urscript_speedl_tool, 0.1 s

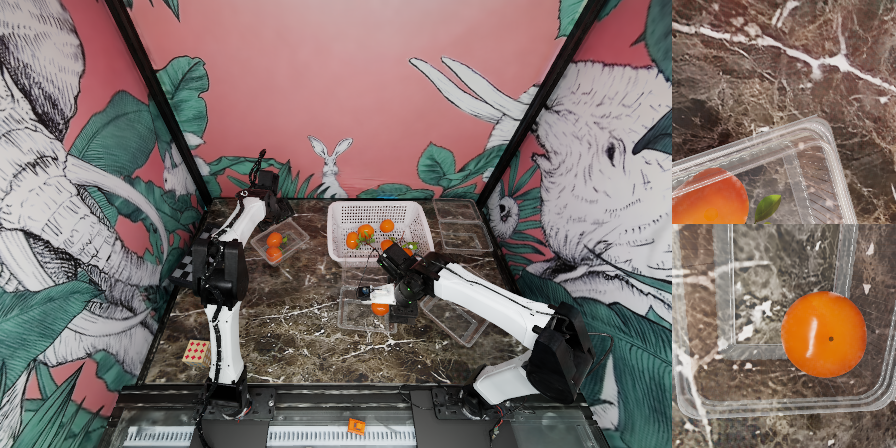R 175 758 340, -9 99 13, 6 -12 99, 80. L -190 755 654, 3 87 49, 86 -27 43, 79. Camera 882, 1 77 64, 100 -1 0

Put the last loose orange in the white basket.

speedl(in_tool([0.025, -0.005, 0.023, -0.04, -0.10, -0.03]), a=5) # right
rq_move(38) # right
speedl(in_tool([0.079, -0.025, 0.092, 0.45, 0.46, -0.14]), a=5) # left
rq_move(39) # left
